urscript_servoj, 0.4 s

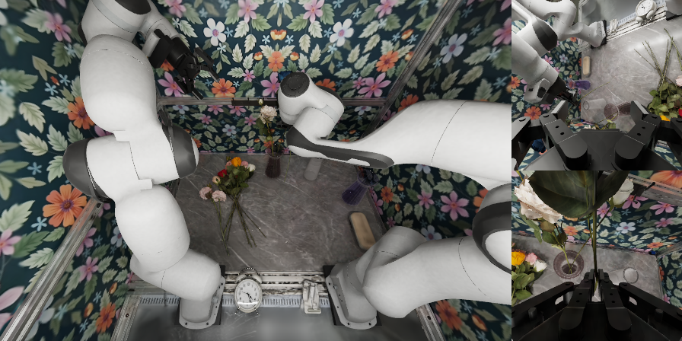R joints 47 -14 -13 -125 -39 127 3, 515 -70 428, 54 -18 -82, 3 -97 23, 5. L joints -19 13 40 -67 -50 50 142, 492 240 604, -31 -64 -70, 0 74 -68, 85. Camera -91 84 916, 61 0 -79, 0 -100 0
servoj([0.8284, -0.2527, -0.2237, -2.1850, -0.6801, 2.2196, 0.0478]) # right
rq_move(239) # right
servoj([-0.3258, 0.2355, 0.7028, -1.1735, -0.8806, 0.8799, 2.4702]) # left
rq_move(0) # left

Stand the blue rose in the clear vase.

servoj([0.7555, -0.3665, -0.2309, -2.2615, -0.8157, 2.2579, 0.0855]) # right
rq_move(254) # right
